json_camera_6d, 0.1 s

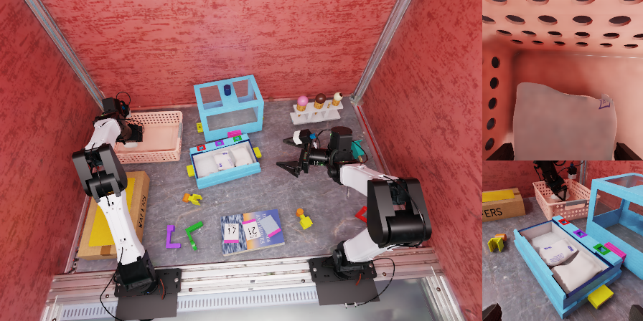R 143 -27 860, -92 -13 36, 31 -82 49, 88. L -467 -97 1081, -16 12 98, 99 -5 17, 70. Camera 887, -2 -53 -85
{"right": {"position": [0.143, -0.027, 0.860], "rotation": [-0.232, -0.558, -0.797, 0.306, -0.819, 0.485], "gripper": 0.088}, "left": {"position": [-0.467, -0.097, 1.081], "rotation": [-0.065, -0.991, 0.114, 0.985, -0.046, 0.165], "gripper": 0.070}}

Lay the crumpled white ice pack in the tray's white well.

{"right": {"position": [0.143, -0.027, 0.860], "rotation": [-0.232, -0.560, -0.795, 0.305, -0.818, 0.488], "gripper": 0.089}, "left": {"position": [-0.469, -0.097, 1.089], "rotation": [-0.058, -0.993, 0.098, 0.985, -0.041, 0.167], "gripper": 0.071}}
